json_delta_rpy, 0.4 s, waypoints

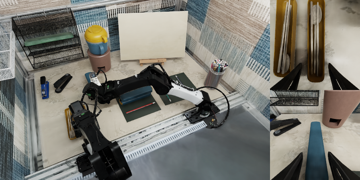R 390 200 55, 90 3 -43, 3 -100 0, 66. L 157 314 23, 42 -1 -91, -2 -100 0, 67. Camera -382 294 851, 61 -28 -74, -42 -91 0

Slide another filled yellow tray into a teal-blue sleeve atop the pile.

{"right": {"position": {"x": 0.5, "y": -1.4, "z": -13.3}, "rotation": {"roll": -1.3, "pitch": 1.7, "yaw": 1.0}}, "left": {"position": {"x": -2.3, "y": -0.7, "z": -7.3}, "rotation": {"roll": 0.2, "pitch": 1.7, "yaw": 0.5}, "grip": 0.73}}
